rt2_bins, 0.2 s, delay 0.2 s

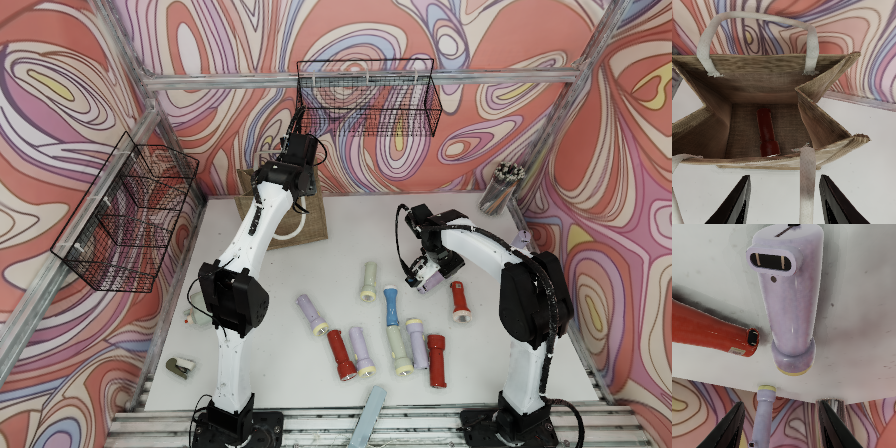R 385 -235 92, 18 -42 -89, 88 48 -5, 55. L 536 190 270, 68 18 -71, 23 -97 -2, 52. Camera -94 65 882, 63 1 -78, -1 -100 -2

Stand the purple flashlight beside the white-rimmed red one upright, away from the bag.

0 126 131 124 131 129 130 111 128 128 128 128 128 128 117
